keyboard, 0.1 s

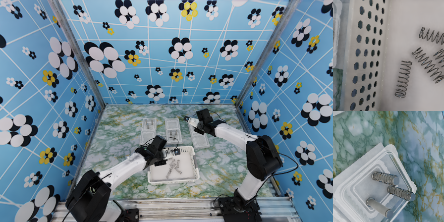R 218 755 547, -5 76 64, 39 -58 72, 15. L -3 778 342, 35 85 39, 17 35 -92, 25. Camera 878, 1 75 66, 100 -1 0

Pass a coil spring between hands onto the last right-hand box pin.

R> d1 f2 w1 x15 L> f3 e1 j1 x1
